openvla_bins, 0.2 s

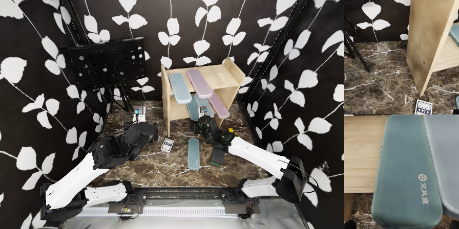R 150 36 806, -16 -39 91, 99 -11 13, 85. L -119 44 607, 5 -41 91, 100 5 -3, 88. Camera 887, 1 -64 -77

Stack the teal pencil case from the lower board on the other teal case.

126 120 135 128 128 129 229 128 128 128 128 128 128 238
